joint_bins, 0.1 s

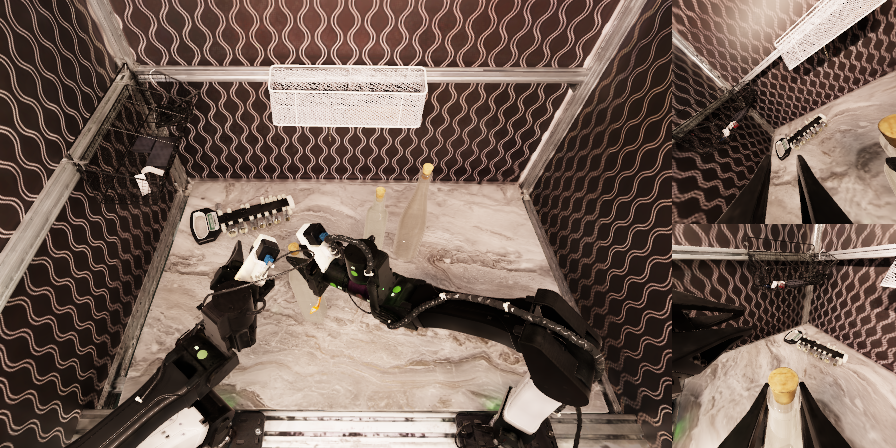R joints 57 98 63 23 -2 0, 289 137 256, 52 83 -20, 85 -53 -1, 29. L joints -39 39 28 4 -45 30, 278 234 291, 99 11 -9, 4 -82 -57, 28. Camera -125 54 892, 62 0 -79, 1 -100 0

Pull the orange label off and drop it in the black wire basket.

120 124 128 124 109 127 0 103 134 115 154 110 138 74
